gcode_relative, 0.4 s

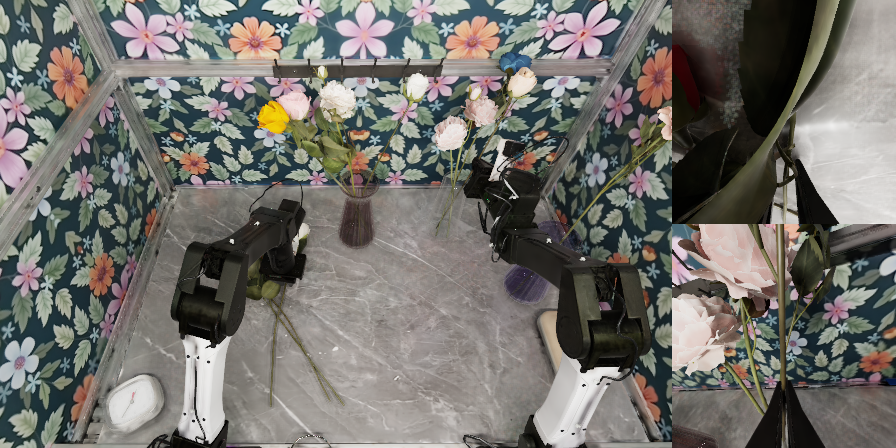R 580 -267 257, 99 14 -3, 13 -96 -24, 4. L 405 190 16, 3 0 -100, -14 -99 0, 20. Camera -119 61 886, 63 0 -77, 0 -100 0

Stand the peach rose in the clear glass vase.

T1 G91 G1 X-0.1 Y0.2 Z0.3 A0.0 B0.0 C0.0 S29.6
T2 G91 G1 X0.0 Y0.0 Z0.0 A0.0 B0.0 C0.0 S13.6
